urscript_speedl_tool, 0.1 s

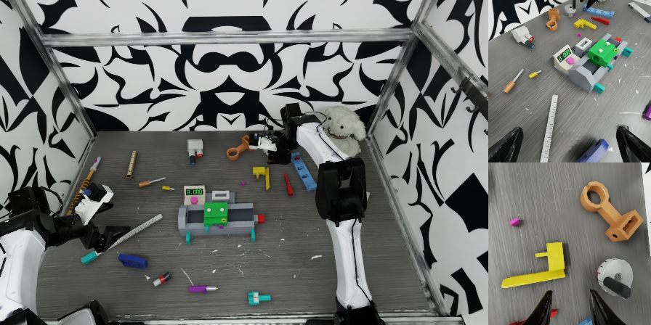R 91 772 670, -39 88 28, 12 -25 96, 37. L -332 671 373, 60 58 56, 68 0 -73, 90. Camera 861, 0 77 64, 100 0 0

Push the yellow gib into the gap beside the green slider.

speedl(in_tool([-0.006, -0.014, 0.002, 0.02, -0.04, 0.00]), a=5) # right
rq_move(152) # right
speedl(in_tool([0.000, 0.000, 0.000, 0.00, 0.00, 0.00]), a=5) # left
rq_move(0) # left
